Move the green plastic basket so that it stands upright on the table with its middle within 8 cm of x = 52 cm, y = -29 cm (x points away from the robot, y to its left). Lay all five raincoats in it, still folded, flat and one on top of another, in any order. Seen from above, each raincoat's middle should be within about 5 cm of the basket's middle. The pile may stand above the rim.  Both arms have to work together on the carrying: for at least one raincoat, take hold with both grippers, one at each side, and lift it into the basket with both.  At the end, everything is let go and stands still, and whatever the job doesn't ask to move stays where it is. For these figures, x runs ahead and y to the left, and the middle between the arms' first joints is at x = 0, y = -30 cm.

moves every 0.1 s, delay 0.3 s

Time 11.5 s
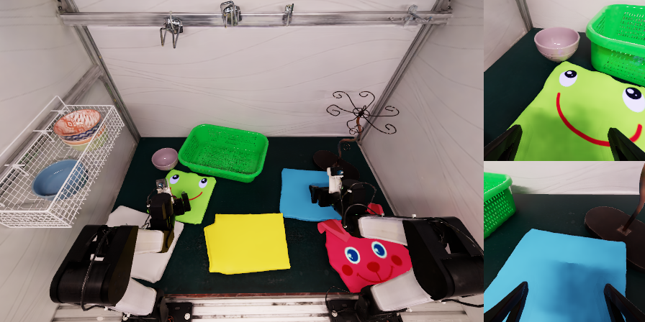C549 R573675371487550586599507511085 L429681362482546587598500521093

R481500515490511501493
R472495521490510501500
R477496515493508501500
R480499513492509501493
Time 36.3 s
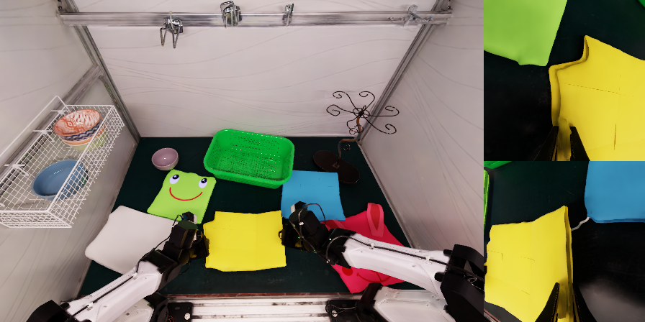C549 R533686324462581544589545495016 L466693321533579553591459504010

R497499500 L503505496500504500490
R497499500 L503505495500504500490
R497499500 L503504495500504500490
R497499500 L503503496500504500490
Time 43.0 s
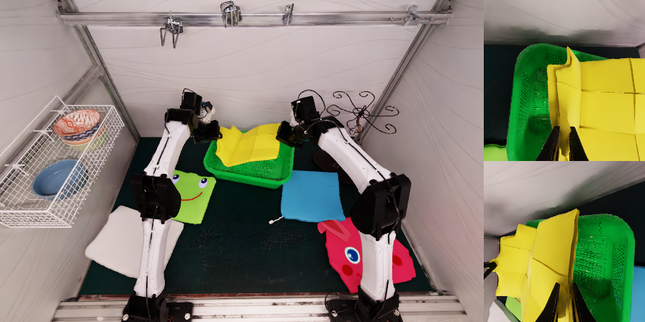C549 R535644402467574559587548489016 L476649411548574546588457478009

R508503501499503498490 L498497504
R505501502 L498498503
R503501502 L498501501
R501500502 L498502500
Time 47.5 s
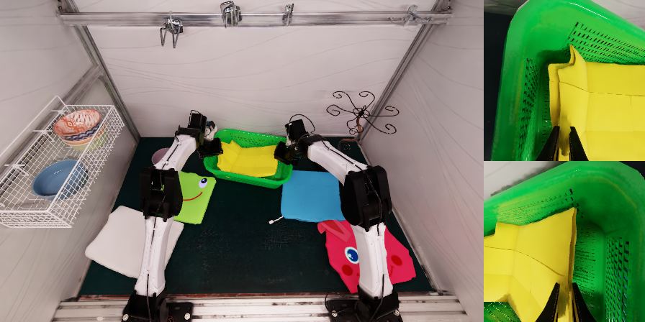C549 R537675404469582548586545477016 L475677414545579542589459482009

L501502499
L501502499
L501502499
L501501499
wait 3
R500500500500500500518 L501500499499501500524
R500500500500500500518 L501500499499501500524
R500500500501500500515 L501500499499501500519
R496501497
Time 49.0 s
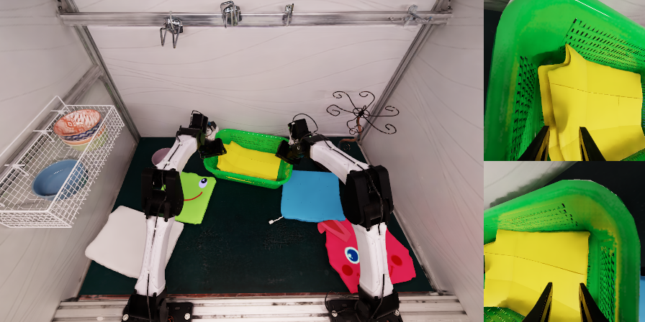C549 R540675406471581550586546476032 L476677414546579541589458481031

R496499496
R498498498
R500498499
R501498499
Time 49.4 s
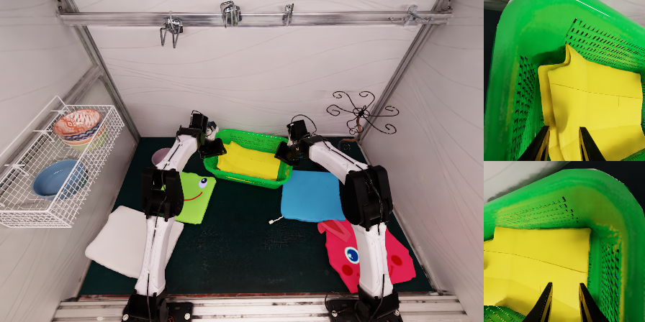C549 R538676405470582549586545477032 L476677414546579541589458481031

R500498499
R501498499
R501498499
R501498499
R501498499
R501497500
R501497500
R500497500
R499496500
R500497500
R500497501
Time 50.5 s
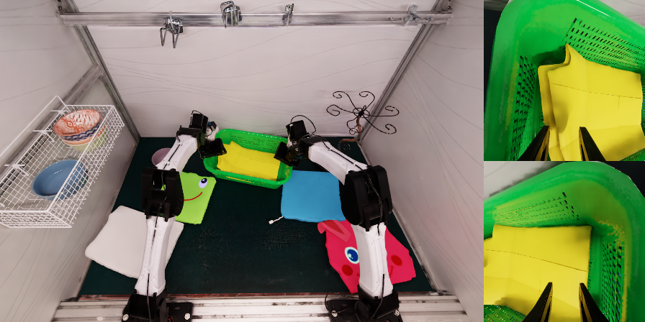C549 R538676404470582548586545477032 L476677414546579541589458481031

R500497501
R499497501
R499497501
R500497501
R500497501
R500498501
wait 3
R498485500 L500486501501499500500
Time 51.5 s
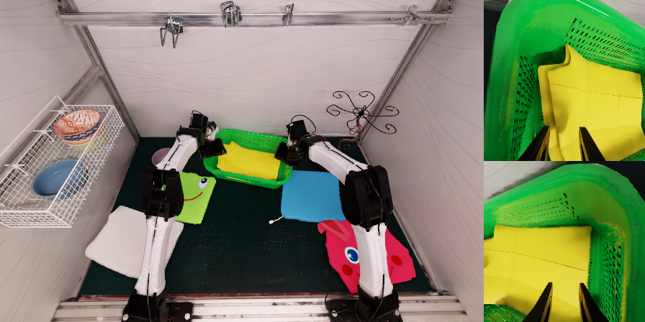C549 R538676404470582549586545477032 L476677414546579541589458481031

R497472499 L500472501502499499500
R486465493499500501507 L499466500503499499500
R475466486499500501507 L500461503505499498500
R469476479 L501461504507499498500
R464488474496500499500 L502463505508499498500
R465496474497502499500 L502467505508499497500
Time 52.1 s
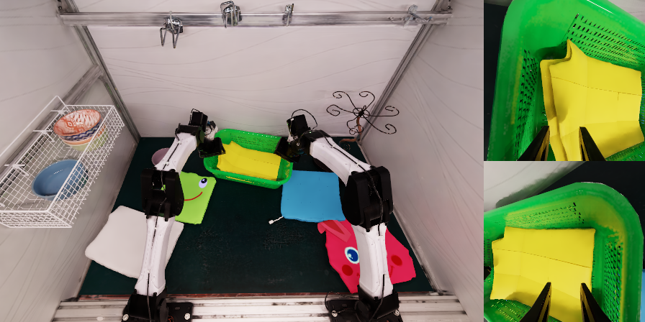C549 R537668404470582549586546477037 L475675412544581538590459483031

R467499476498504498500 L502466505509499497500
R480499484499504499500 L502466505509500497500
R480501484500505498508 L502463506510500497500
R479504482500505498508 L502458507511500496500
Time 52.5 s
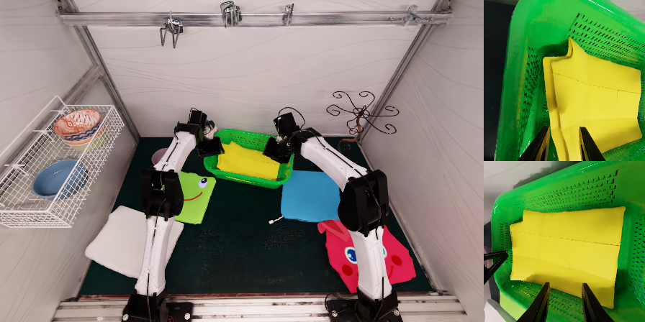C549 R523663396467582546586546479039 L474675411543582537590460485031

R473506479500505498500 L502458506511500496500
R479505485500504498500 L503458507511500496500
R475505486501504499500 L504458507512500496500
R474505487502505499500 L504458507512501496500
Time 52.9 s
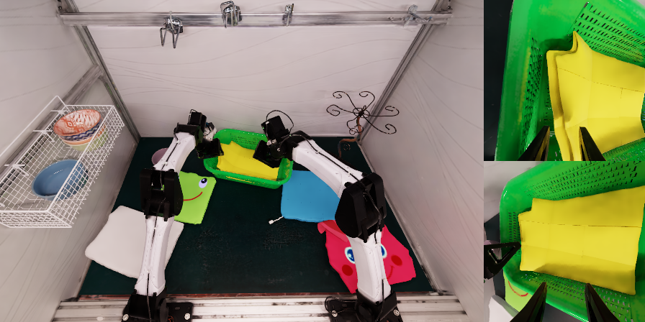C549 R514662390468582546586546478046 L474676410543583535590460486031

R470507485502506498500 L504458506512501496500
R478507490502505498500 L504458508512501496500
R474510490502504499507 L503458507512501496500
R472514492502505499507 L503458506512501496500
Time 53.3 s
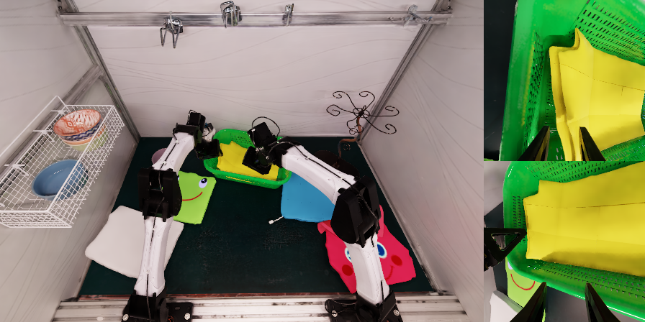C549 R505662383468583546586546478046 L473676409543584535590459487031

R467517491503506498500 L502457505512501496500
R475518497503506498500 L502458506512501496500
R471527495502505497505 L502458506512501496500
R471534495501505497505 L502458506512501496500
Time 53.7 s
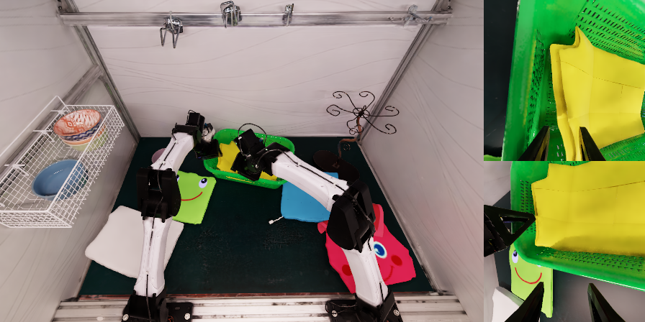C549 R495661377468582547586546478053 L472676408543584534590460486031

R466536495501506497500 L501458504511501496500
R475532498501505497500 L502458506511501496500
R472532496501505497500 L502458505511501496500
R472534496502505497500 L502459503511501496500
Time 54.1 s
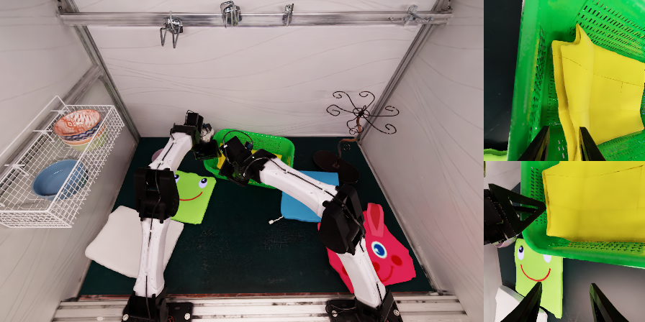C549 R485663373468581550586547478057 L471675407543584534590460486031

R469536496502506496500 L501458501510501496500
R477538495501505495500 L501458502511501496500
R481539495500505495507 L502459504511501496500
R488537497500505494507 L504461503510502496500
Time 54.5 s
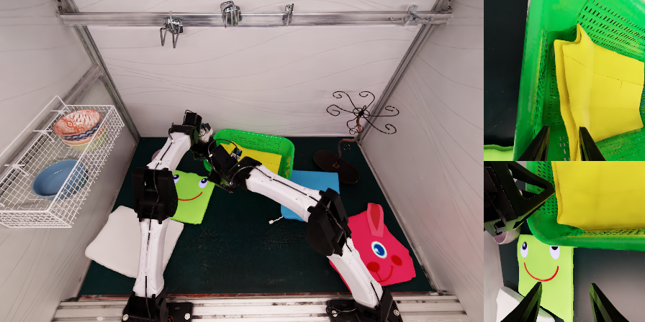C549 R475667370468579551585548478057 L470674406543584534590460486031

R489533500501505495500 L504461504510502496500
R492533501501505495500 L504461503510502496500
R494534499500504494500 L504461503510501496500
R494532498500503494500 L504461503510501496500
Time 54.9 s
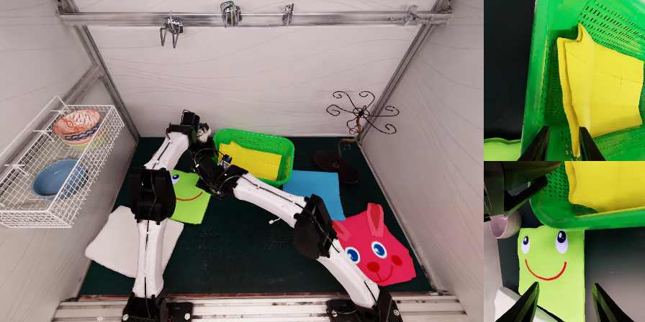C549 R466672367468579553584549477064 L469673405543584534590460486031

R495531499500503494500 L504461503510501496500
R497532499499503494500 L504462504510501496500
R498532499499503494500 L505462504510501496500
R498533499499503494500 L505462503510501496500
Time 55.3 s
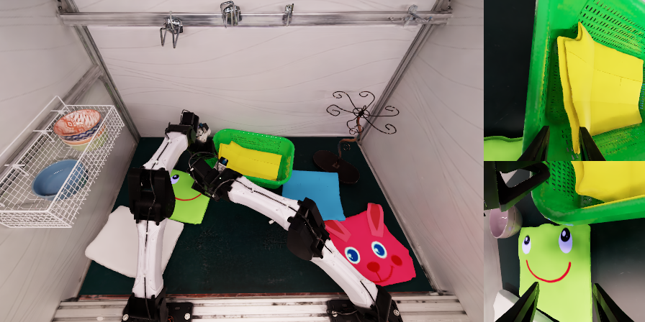C549 R463673366469578554584549477064 L468672405543584534590460486031

R500532499499503493500 L505462504510501496500
R502530500500503494500 L505462504510501496500
R504529500500503494500 L506463505510501496500
R505529500499503494500 L506463505510501496500
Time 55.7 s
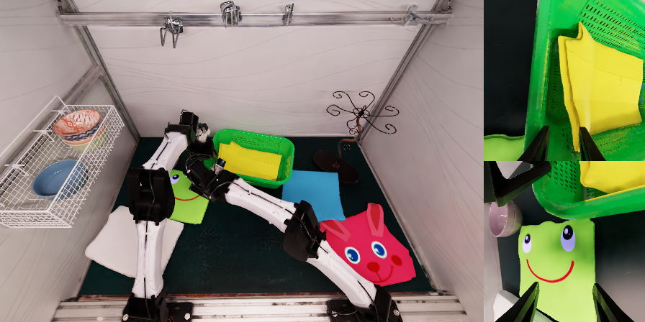C549 R461675366469578554584550477064 L468672404543584534590460486031

R504523501500503495500 L506465506510501497500
R503521502500502495500 L505473506508501497500
R503521501500502495500 L504486505505501498500
R502518500500501496500 L503498503
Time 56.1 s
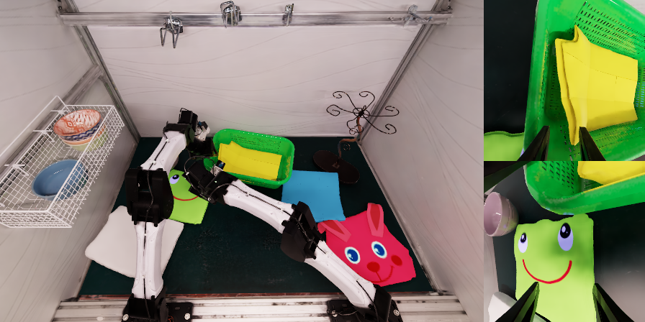C549 R461677366470579554584548476064 L468668404544582536590459485031

R503512499499501497500 L501503502
R502504499 L501504501
R501502500 L501504501
L500504501
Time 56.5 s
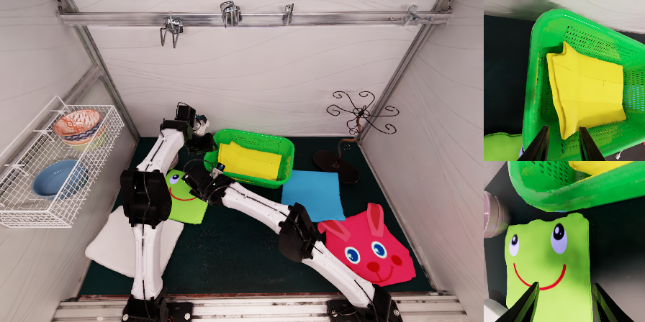C549 R461681366474580555586545475064 L469662405546579541589458481031

L500504501
L500504501
R500497500 L500504501
R499496501 L500504501
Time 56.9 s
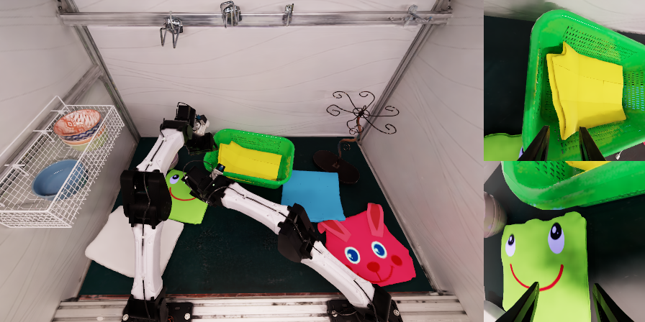C549 R461683366475580554586544474064 L469661405546579541589458481031

R499497501 L500504501
R499497501 L500504501
R499497500 L500503501
R499497500 L500503500
R499498500
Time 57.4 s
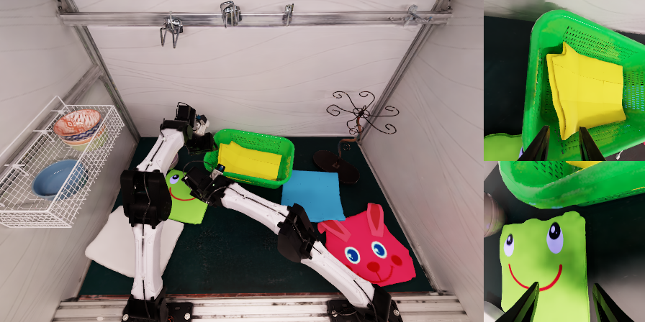C549 R462683366475580554586544474064 L469662405546579541589458481031

R499498500
R500498500
R499498500
R499498500
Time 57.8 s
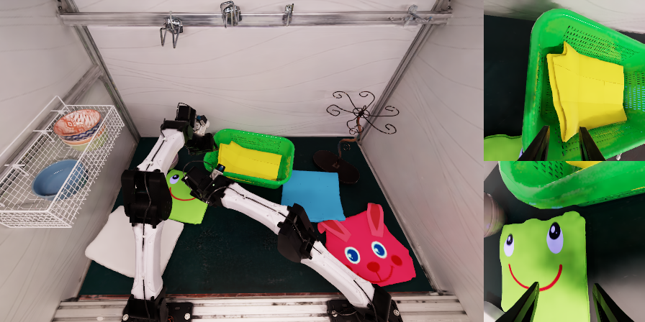C549 R461683366475580554586544474064 L469662406546579541589458481031

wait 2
R500500498
R500502496
R500503493
R498495494
R494486496503499504500
R493482498504499505500
R494484499503500504500
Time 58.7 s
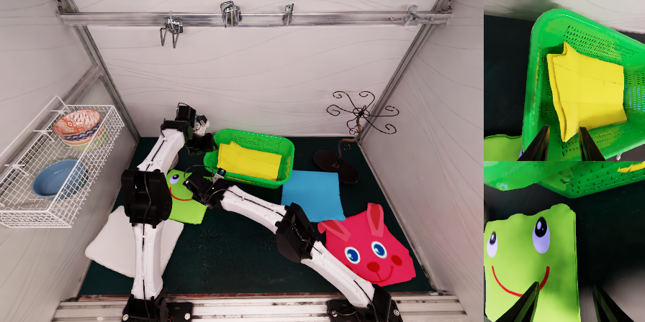C549 R463689364478583552588540473064 L469662406546579541589458481031

R496487500503500504500
R496490500502500503500
R498494500502500502500
R497493500502500503500
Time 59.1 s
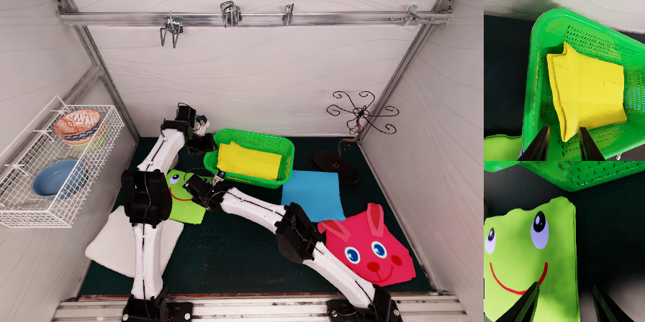C549 R462690363477582553587542474064 L469662406546579541589458481031

R497495500
R498495500
R498496500
R499500499
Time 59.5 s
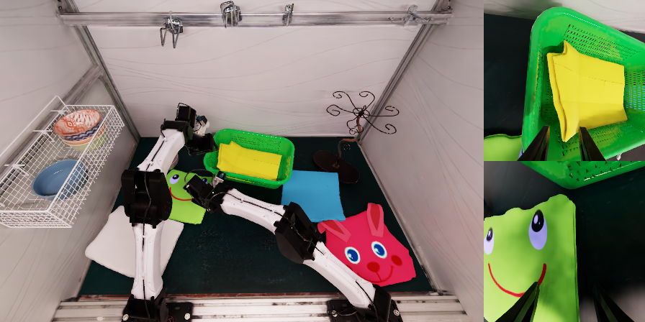C549 R462692363476581553587543474064 L469663405546579540589458481031

R500501498
R500504498
R501507498
R501511497
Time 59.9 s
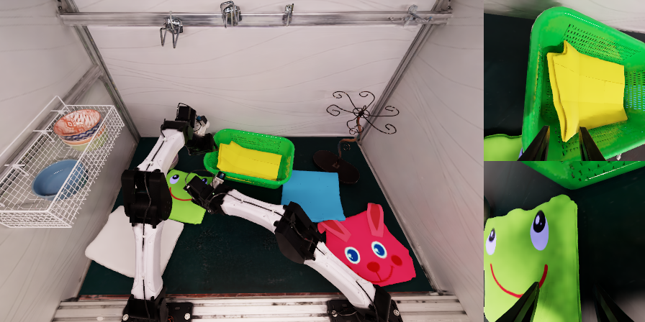C549 R461692364475580554586545474064 L469663405546579540589458481031

R500500500500500500500
R500500500
hold
hold
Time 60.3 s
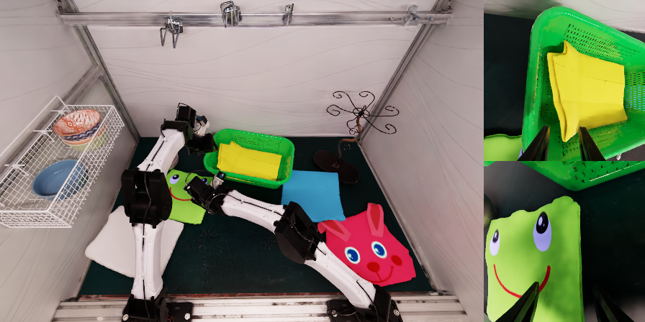C549 R461691364473579556585547475064 L469663405546579540589458481031

R499502498499500498460
R498504497498499497460
R498509497498499497460
R500518496498499497476
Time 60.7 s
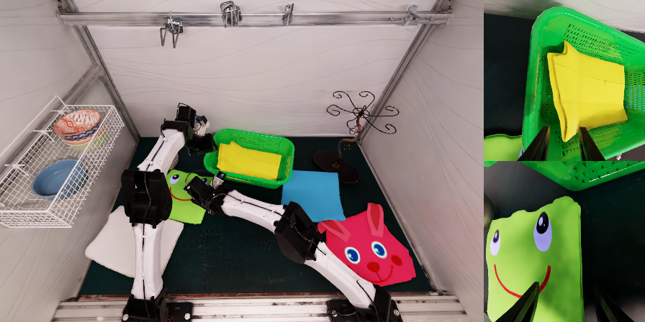C549 R461691364473579556585547475046 L469663405546579540589458482031

R501522495497499497487
R501520496497499497492
R501520496497499497492
R501519496498499497492
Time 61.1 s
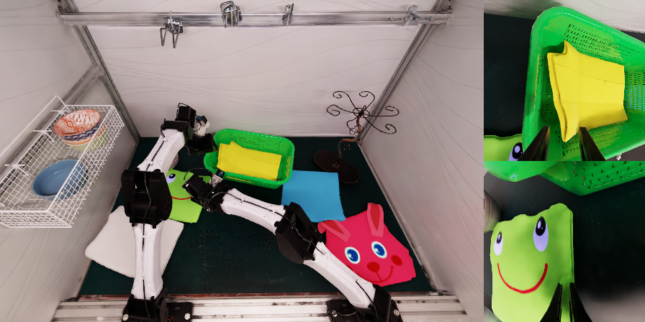C549 R460689365473578556585547475010 L469663405546579540589458482031

R501516496498499497492
R501514496498499498492
R501513496498499498492
R501512496
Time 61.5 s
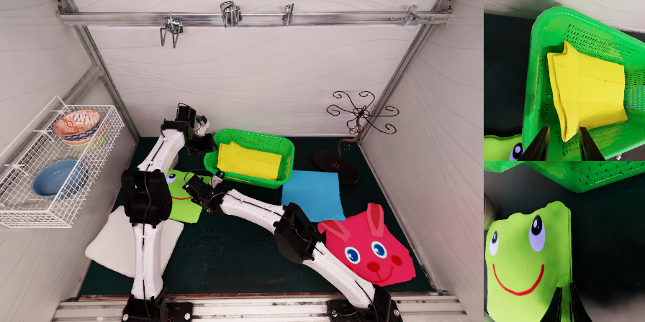C549 R460690365474579556585546475010 L469663405546579540589458482031

R501512496
R501512496
R501511497
R501511497
R501510497
R501509497
R501509497
R501509497
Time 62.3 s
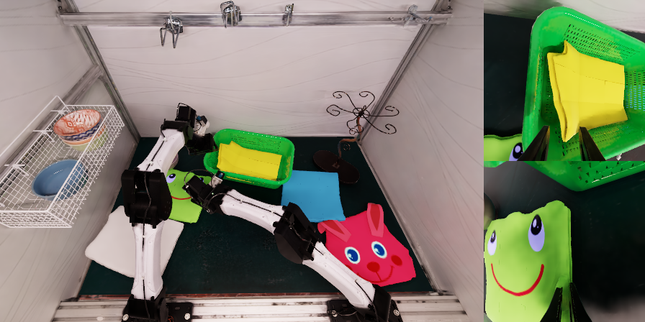C549 R460691365474579556585546475010 L469663405546579540589458482031

R512505493 L500500489500500500507
R522501489 L500501477500500500507
R536497485498499498492 L500500466501500500508
R547492482497499496492 L501492467506500499505
R548490482496499495492 L503487475509500498500
R547488483497500496492 L505491478509501498505
R549485486498500497492 L507497479508501498505
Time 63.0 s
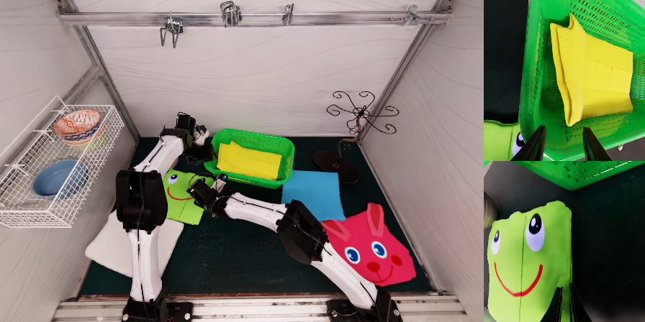C549 R463692362471577557584549476010 L468668395545582535589458484041

R548484487498500497492 L507501479506501498500
R549483488498500497492 L507503477505501498505
R548482489 L506502477506501498505
R546481490 L506502478506501498500
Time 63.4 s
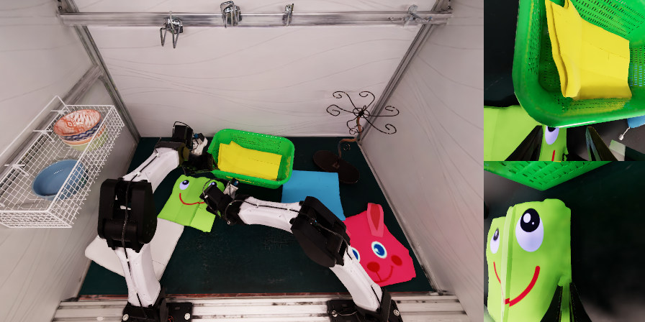C549 R476691355472579555585547476010 L468669384546580538589458482046

R548480489 L506503478506500498500
R547480490 L507504479506500498500
R545480491 L507505480505500498500
R544479492 L506506480505500498509
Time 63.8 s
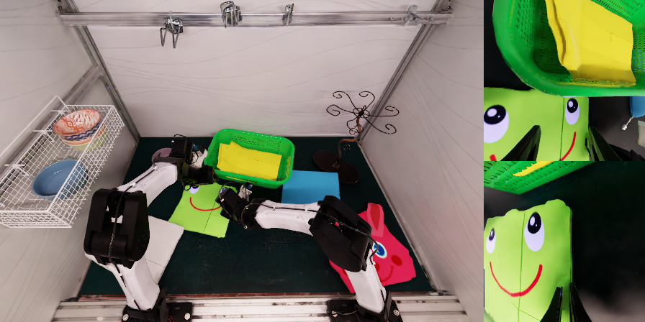C549 R489691350473580553586545475010 L469673374546580538589457481051

R542479493 L506507481505500498509
R540478494503501502492 L505507482505500499505
R529478498503501502492 L505502490505500499500
R523478500504501502492 L504500495505500499500
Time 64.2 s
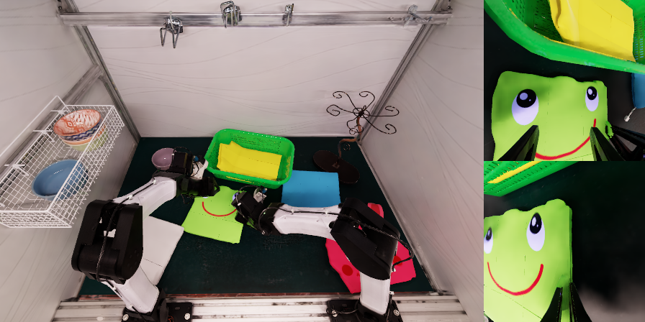C549 R502691345475582551587543475010 L470677364547579539588457480057

R519478501504501503492 L504499496505500499500
R520478500504501503492 L504501493504500499500
R519478501504501502492 L504501493503500499500
R516478503504501503492 L504500496503500499500
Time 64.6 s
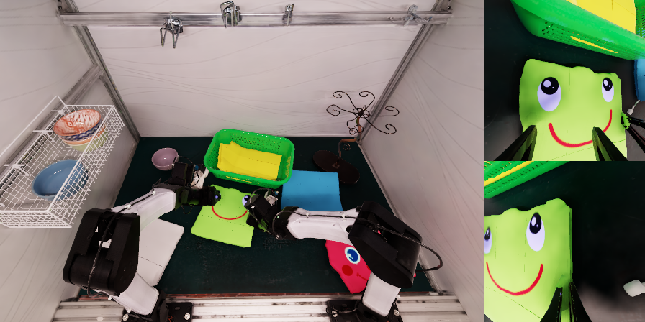C549 R511691342475583551587542474010 L470681358548578541588457479059

R514478504505501503492 L503499498
R513478504505501503492 L503499498
R512478504505502503492 L503500497
R512478504504502503492 L503500497
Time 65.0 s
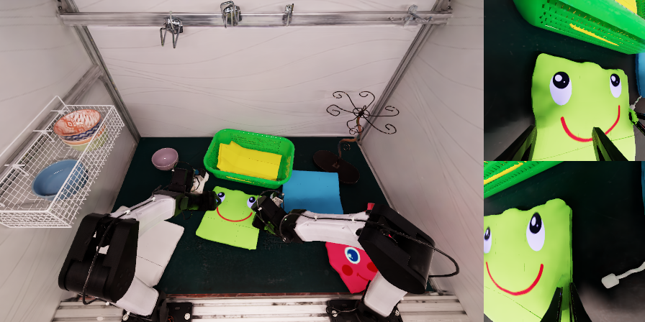C549 R516691340475583550587542474010 L471682354548577541588457479059

R510478505504502503492 L503499498
R508477506504501503492 L503497501
R506478506505501503492 L503496502
R505478506505502503492 L502496503
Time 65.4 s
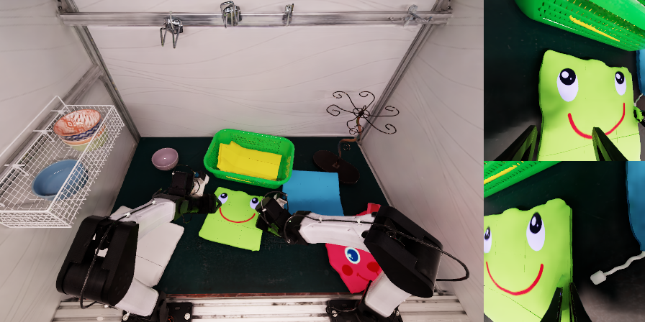C549 R518691339475583550587541474010 L471683353548577541588457479059

R505478506505502503492 L502497502
R504478507505502503492 L502497502
R504479507504502502492 L502497502
R503485506503502501492 L501498501
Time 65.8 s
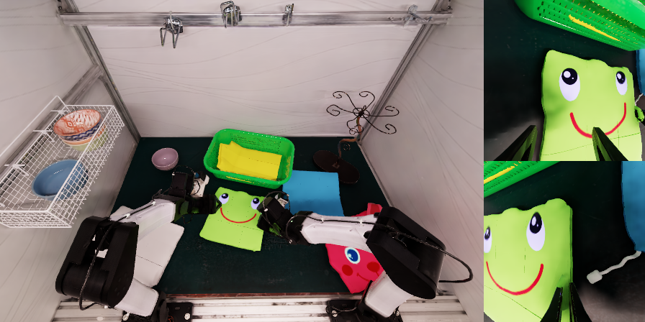C549 R519691339475583550587542475010 L471683353548577542588457478060

R502492505
R500495504
R499495504
R498495504
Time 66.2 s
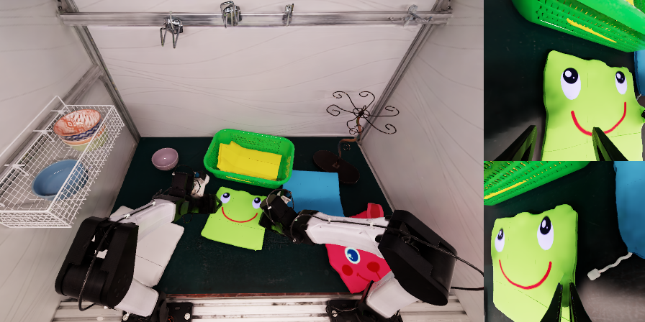C549 R520687339474582552586544475010 L471683353549576543587457478060

R498495504
R497495504
R497495503
R497496503
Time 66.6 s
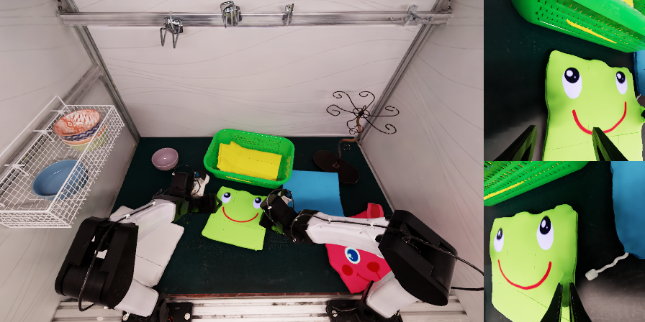C549 R521687340475582552587543474010 L471683353549576543587457478060

R497497502
R497498501
R498498501
R498498501
